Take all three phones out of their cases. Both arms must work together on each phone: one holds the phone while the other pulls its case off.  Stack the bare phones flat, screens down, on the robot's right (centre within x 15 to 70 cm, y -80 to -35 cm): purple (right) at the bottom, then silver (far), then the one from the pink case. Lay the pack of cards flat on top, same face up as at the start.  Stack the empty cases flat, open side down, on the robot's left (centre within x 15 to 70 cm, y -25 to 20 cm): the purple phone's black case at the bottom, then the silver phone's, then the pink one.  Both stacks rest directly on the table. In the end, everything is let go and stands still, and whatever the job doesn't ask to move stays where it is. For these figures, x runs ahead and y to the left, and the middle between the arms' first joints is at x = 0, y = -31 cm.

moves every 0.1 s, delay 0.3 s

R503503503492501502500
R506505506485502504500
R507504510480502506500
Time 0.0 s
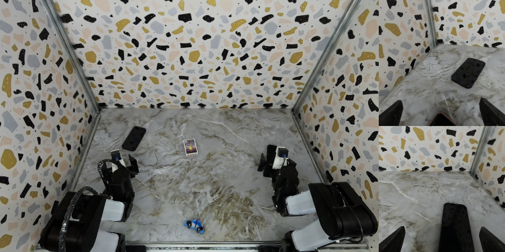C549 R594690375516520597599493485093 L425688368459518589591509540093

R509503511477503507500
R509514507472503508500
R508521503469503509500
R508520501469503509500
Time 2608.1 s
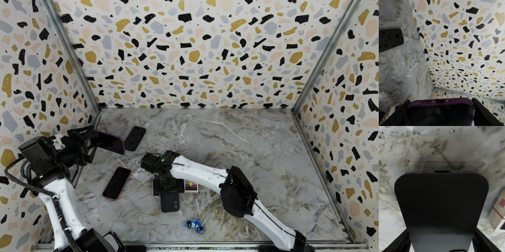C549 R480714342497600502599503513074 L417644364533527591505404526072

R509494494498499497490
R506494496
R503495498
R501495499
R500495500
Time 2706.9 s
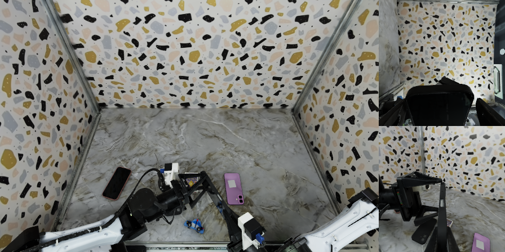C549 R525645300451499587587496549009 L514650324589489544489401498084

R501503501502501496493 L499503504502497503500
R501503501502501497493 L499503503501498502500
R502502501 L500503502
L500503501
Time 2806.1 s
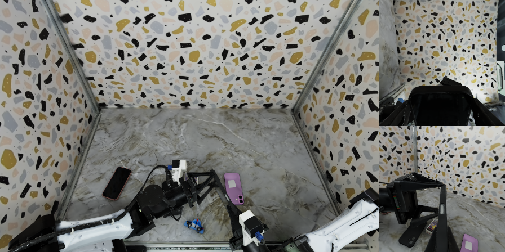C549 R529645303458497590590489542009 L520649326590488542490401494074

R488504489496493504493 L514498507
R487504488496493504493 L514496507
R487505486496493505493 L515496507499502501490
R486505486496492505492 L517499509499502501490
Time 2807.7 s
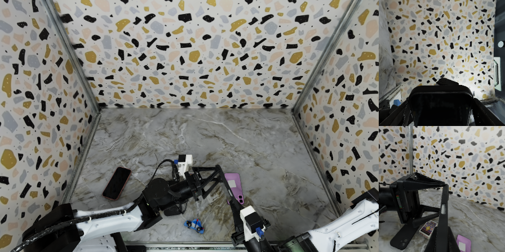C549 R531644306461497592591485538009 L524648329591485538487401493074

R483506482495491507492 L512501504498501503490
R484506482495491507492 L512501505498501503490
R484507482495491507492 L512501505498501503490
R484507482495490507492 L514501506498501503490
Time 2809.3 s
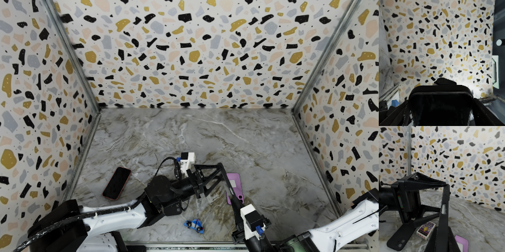C549 R531643306462497593591483537009 L526647330592483536485401492074

R480508478494489508492 L515501504498501504490
R480507478494489508492 L515501504498501503490
R480507478494489507492 L515501504498501503490
R480507478494489507492 L515500504498501503490
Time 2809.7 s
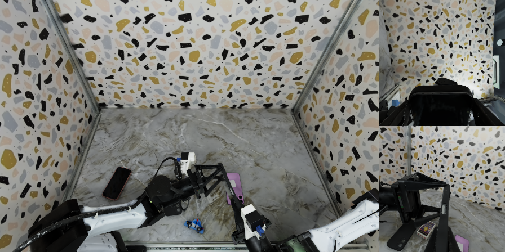C549 R531643307462497592592484537009 L526647330592484536486401493074

R480506478495489507492 L514500504498501503490
R480506478495489507492 L514499504499501503490
R479506478495489507492 L514499504499501503490
R480506478495489507492 L514499504499501503490
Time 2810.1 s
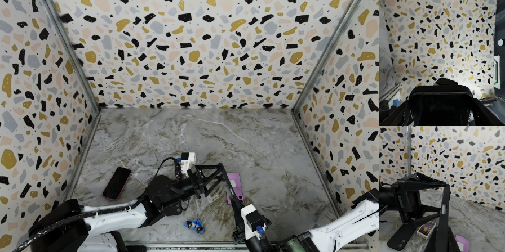C549 R532644307462497592592485537009 L526648330592484536486401493074

R480506478495489507492 L514499504498501503490
R480506478495489507492 L514500504498501503490
R480507478494489507492 L514501504498501503490
R480507478494489507492 L514501504498501503490
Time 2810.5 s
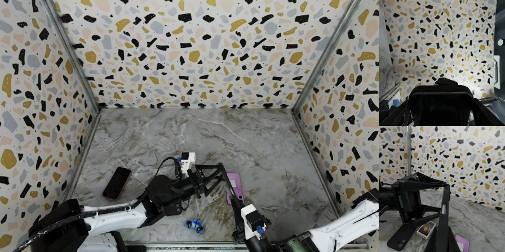C549 R532643307462497592592484537009 L526648330592484536486401493074

R480508478494489508492 L514501504498501503490
R480508478494489508492 L514502504498501503490
R480507478494489507492 L517501505499502503490
R480507478494489507492 L519500506499503503490
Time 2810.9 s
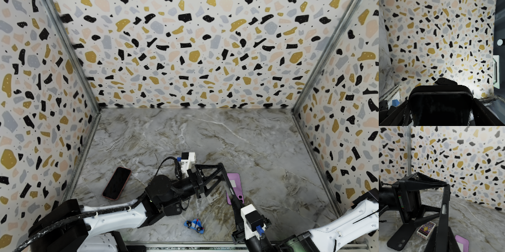C549 R531643307462497592592484537010 L526647330592484536486401493074

R480507478494489507492 L522499507499504503490
R479506478494489507491 L521499507499504503490
R479506477494489507491 L520499505499504502490
R478506477494489507491 L518499504499502502490
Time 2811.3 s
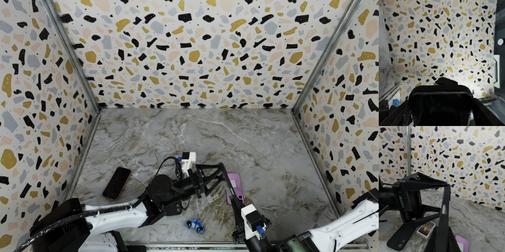C549 R532644307462497593592484537010 L527648331593484534486401493074

R478506476494489507490 L517499504499502502490
R477505476494489507490 L516499504498501503490
R477505476494489507490 L516499504498501503490
R477506476494489508490 L515499504498501503490
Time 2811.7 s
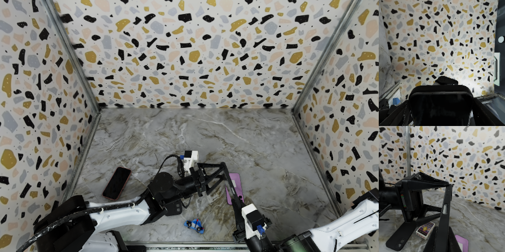C549 R532644307462497593592484537011 L528648331593484532486401492074

R477506476494489508490 L515500503498501503490
R477507476494489508490 L515501503498501503490
R477507476494489508490 L515501503498501503490
R477507476494489508490 L515501503498501503490
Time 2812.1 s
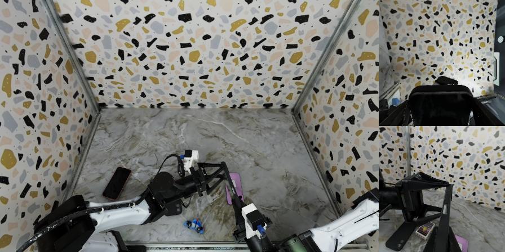C549 R532643307462497593592484537011 L528647331593484532485401492074

R477507476494489508490 L515500503498501503490
R477507476494489508490 L515500503498501503490
R477507476494489508490 L515501503498501503490
R477507476494489508490 L518500504499503503490
R478507476494489508490 L521500505499506503490
R478507476494489508490 L523499506499508503490
R477507476494489508490 L522500506499506503490
R477507476494489508490 L519500505498504503490
R477507476494489508490 L517501504498501503490
R477507476494489508490 L516501504498501503490
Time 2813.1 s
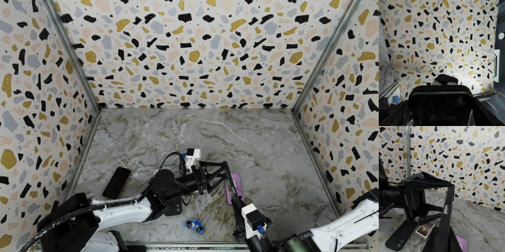C549 R532643307462497593592484537013 L530647332595484527485401492074

R477507476494489508490 L516501504498501503490
R478507476494489508490 L516501504497501503490
R478507476494489508490 L516501504497500503490
R478507476494489508490 L516501504498500503490
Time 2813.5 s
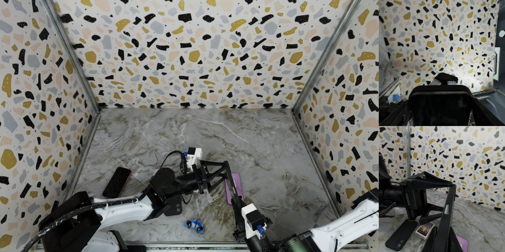C549 R532643307462497593592484537013 L530647332595484526485401492074

R478507476494489508490 L516501504498500503490
R478507476494489508490 L516501505498500503490
R478507476494489508490 L516501504497500503490
R478507476494489508490 L516502504497500503490
R478507476494489508490 L516501505498500503490
R478507476494489508490 L516502505498500503490
R478507476494489508490 L510502502497498503490
R478507476494489508490 L503503499497496503490
R478507476494489508490 L503504499497496503490
R478507477494489507490 L499505498496494503490
R479508478495490507490 L497505497496494502490
R480508479495490506490 L495506497496493502490
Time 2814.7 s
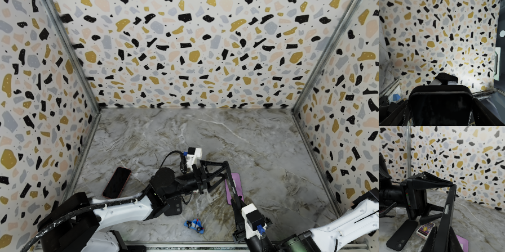C549 R532643307462497592592485537014 L530647331595485526486401492074

R482507481495491506490 L498505499497494502490
R484507483495491506490 L499505500497495502490
R485507484496492505490 L498505500497495502490
R485507485496492505490 L496506499497494501490
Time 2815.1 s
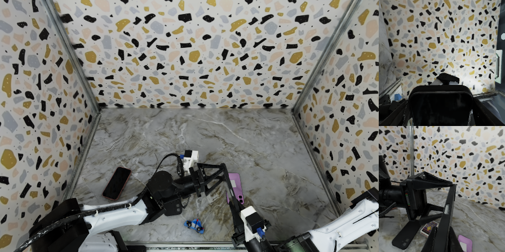C549 R530643305460497591591486540014 L528647329595486529488401493074

R485508485496492505490 L495506498497494502490
R487508487496493505490 L495507499497495502490
R488509488496493505490 L497507501497496502490
R489510489496494504490 L499508502498497502490
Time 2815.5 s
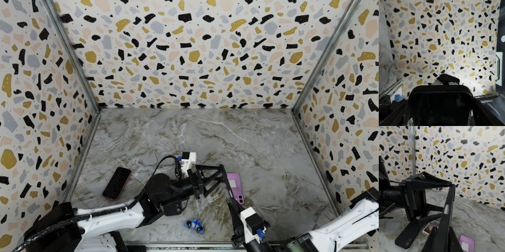C549 R530643304458497591590487541014 L526647328594487532488401493074

R490510490496494504490 L501508502498497502490
R490510490496494504490 L501508502498497502490
R490510490496494504490 L501508503498497502490
R490510490496494504490 L501508503498497502490
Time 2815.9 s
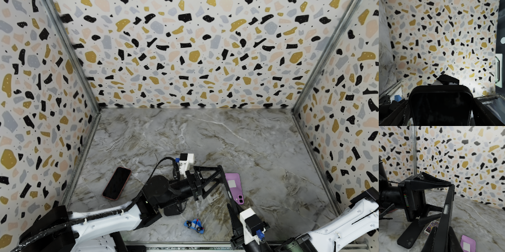C549 R529642303458497591590488541014 L525646328593487534488401493074

R490510490496494504490 L501508503498497502490
R490510490496494504490 L501507502498497502490
R490509490497494503490 L501507502498497502490
R490509490497494503490 L501507503498498501490
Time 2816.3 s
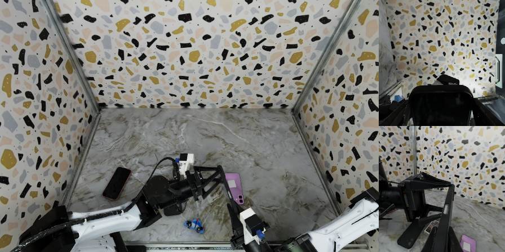C549 R529643303458497591590488541014 L525647328593487534489401493074

R490509490497494503490 L501506503498498501490
R490509490497494503490 L501506502498498501490
R490509490497494503490 L501507502498498501490
R490509490497494503490 L501507502498498501490
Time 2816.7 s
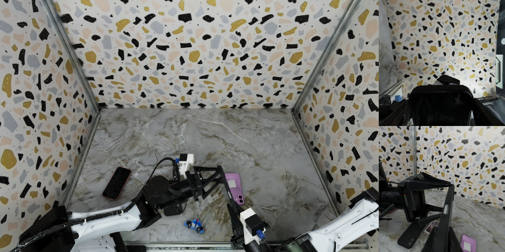C549 R529643303458497591590488542014 L525647328593487535489401494074

R490509490497494503490 L501507503498498501490
R490510490497494503490 L501507503498498501490
R490510490497494503490 L501507503498498502490
R490510490496494504490 L502508502498498502490
R490510490496494504490 L502508503498498502490
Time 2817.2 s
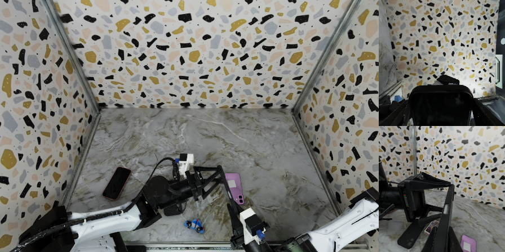C549 R529642303458497591590488541014 L525646328593487535489401493074

R490510490496494504490 L496509499498496502490
R490510490496494504490 L489510495497494502490
R491510490496494504490 L485511492497493503490
R492509491497494503490 L485510492497493503490
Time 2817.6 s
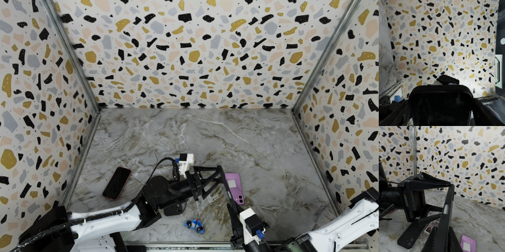C549 R529642303458497591590488541013 L525646328593487535488401493074

R494508494497495502490 L488507494498494502490
R496507497498496501490 L492506498498495501490
R497506498498497500490 L493506498499496501490
R497504498499497500491 L493504497499496500490
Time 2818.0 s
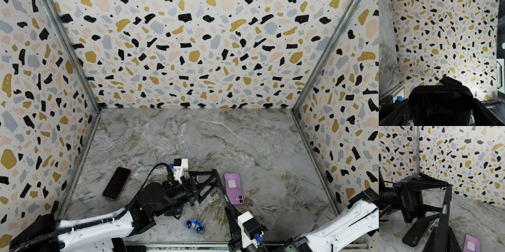C549 R527644301456497590589490544012 L520648325591489541491401495074

R497502498499497499491 L491503496499496499490
R497502498 L491504496500496499490
R497501499 L491503496500496499490
L493502498
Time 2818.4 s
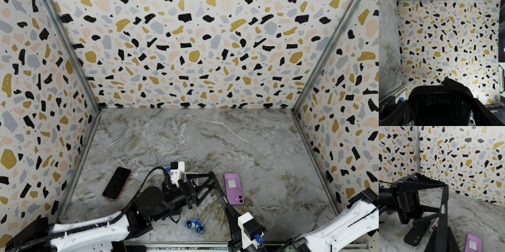C549 R527645301455497589589491544009 L519650324589491544492400496074

L495501499
R501499502 L497500500
R502499502 L498500500
R501499502 L498500500
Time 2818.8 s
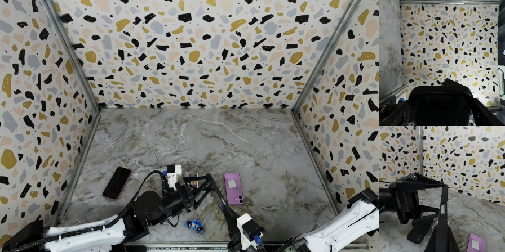C549 R526646300453499588588492547009 L517651323588492547492400497074

R501499502 L498500500
R501500501 L498500500
R501500501
R502499502
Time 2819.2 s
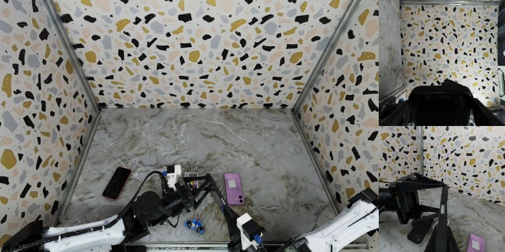C549 R526645300452499588588491547009 L516651322588491548492400497074

R502499502
R502499502
R502499502
R502499501
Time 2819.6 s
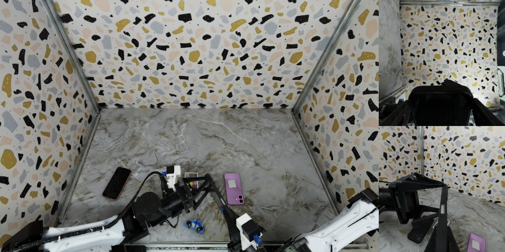C549 R525646300452499588587491548009 L516651322587491548492400497074

R502499501500501501514
R502499501500501501511
R502499501500501500508
R505500503503504497500 L501502500
R505500503504504496500 L501503500497501500490
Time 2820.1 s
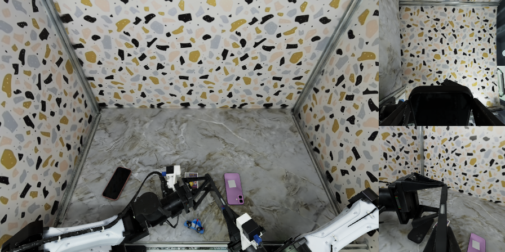C549 R525646300451500587587493549015 L516650322587490548492400495074

R504500503504504496500 L501503500496501500490
R504499503504504496500 L501503500496501500490
R504497502504504498500 L500503500497501500490
R504496502503504499500 L500503500
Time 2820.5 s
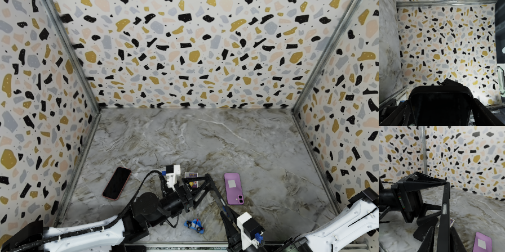C549 R525646300449500586586496551019 L516650322587489548492401492074

R504495503502503500500 L500503501
R504495502501503500500 L500503501
R503496502 L500502501
R502496501 L500502501
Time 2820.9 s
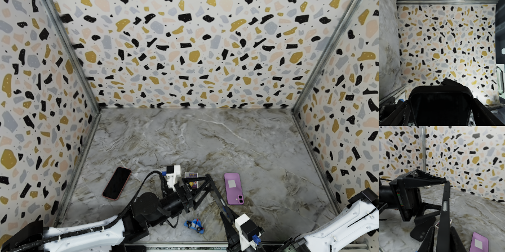C549 R525647300450500587586492550019 L516650322588489547491401494074

hold
hold
R500502500
hold
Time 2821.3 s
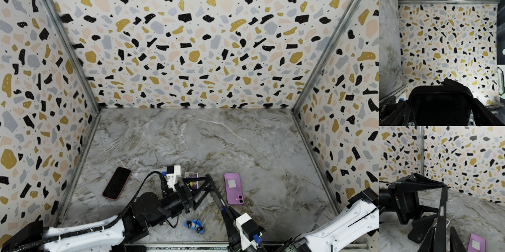C549 R525645300452499588587491548019 L516651322588490547492400495074

hold
hold
hold
hold
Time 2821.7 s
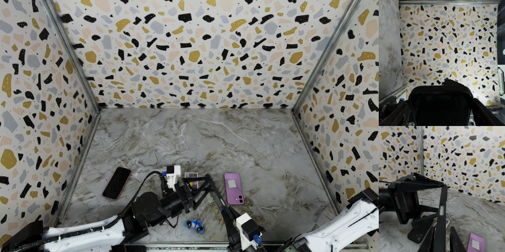C549 R525646300452499588588491548019 L516651322588491547492400495074

hold
hold
hold
hold
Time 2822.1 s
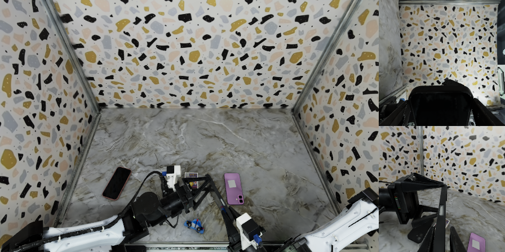C549 R526646300452499588588492547019 L516651322588491547492400495074

R499500500502500497500 L500499500502500497490
R499500499503500494500 L500499500503500494490
R499500499505500491500 L500499500505500491490
R499500499506500490500 L499499499506500489490
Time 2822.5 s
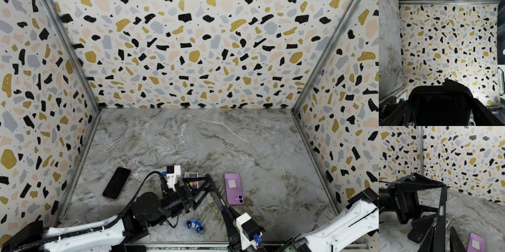C549 R525646300452499588588491547019 L516651322588491547492400495074

R499500499506500489500 L498494498507500487490
R499500499506500488500 L496488498508500485490
R499499499507500488500 L495484497509500484490
R499500499507500488500 L494484496509500484490
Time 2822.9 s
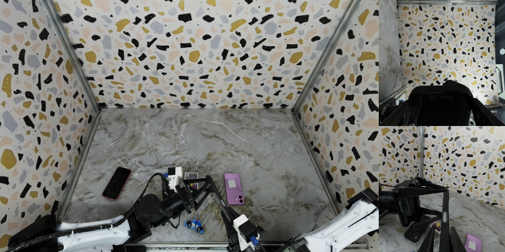C549 R525646300452500588587484547019 L517654323587487547488401494074

R499501499507500488500 L494484496509500484490
R499501499507499488500 L493485496510500484490
R499500500505499491500 L493484496508500487490
R499500499503499494500 L492484495507499489490
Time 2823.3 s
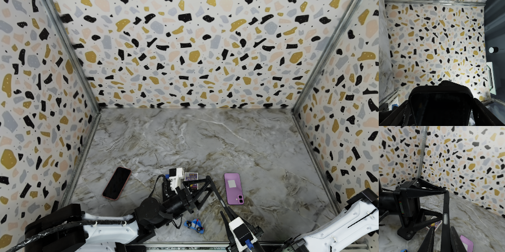C549 R524646300452500588585473546019 L518654323586476546479403489074

R499500499501499497500 L491484495506499491490
L492486495505499491490
L492488496505499492490
L493489496504499492490
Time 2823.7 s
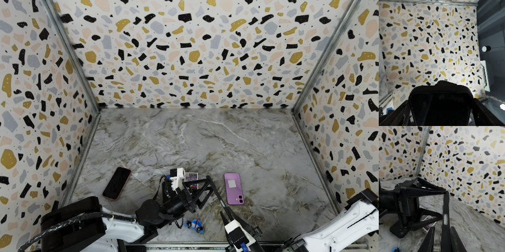C549 R524645300453499588582463544019 L518654323584470545473405486074

R500502500 L493487497504499492490
R500502500 L494484497504500491490
R500503500 L494483497505500491490
R500504500 L494482497505500491490
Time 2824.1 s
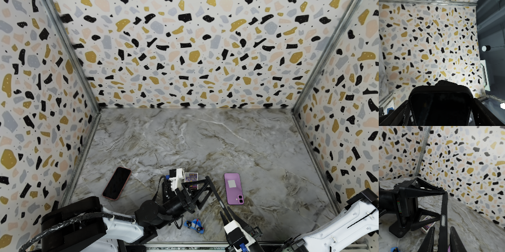C549 R524645300453499588582462544019 L517654323584470545474405486074

R499504500 L494482496505500491490
R499503499 L494481497505500490490
R499502500 L494481497505500490490
L494481497505500490490
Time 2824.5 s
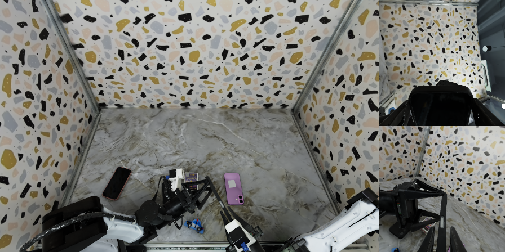C549 R524645300452500588582463544019 L517655323584471545475404485074

L494481497505500490490
L493481497504500490490
L493481497504500490490
L493481497504500490490
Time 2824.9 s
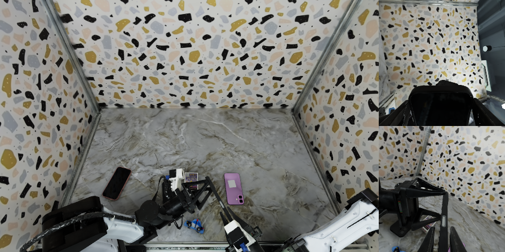C549 R524646300452500588581463545019 L517655323584471545475404485074

L494481497505500490490
L494481497505500490490
L494481497505500490490
R501500500499500503500 L494480497503500495490
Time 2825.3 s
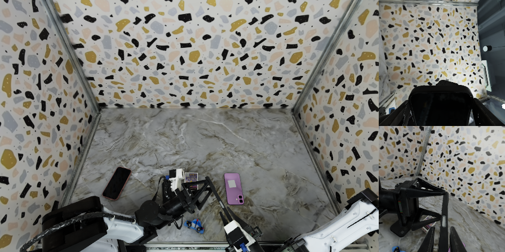C549 R524646299452500588581463545019 L517655323584471545475404485074

R501500500497500506500 L494480497501500497490
R502499500496500509500 L495482497499500501490
R501499501495500510500 L500496500495500508490
R502499501494501512500 L508515504491500517490
